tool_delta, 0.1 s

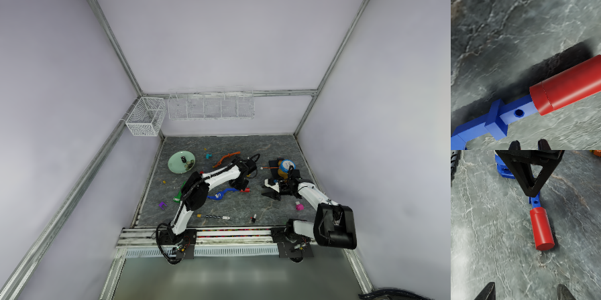R 214 791 322, -85 50 16, 18 1 98, 43. L 68 825 354, 2 100 0, 87 -2 -49, 12. Camera 889, -1 78 62, 100 1 0

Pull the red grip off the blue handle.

R500500500500500500501 L499498502502500499499
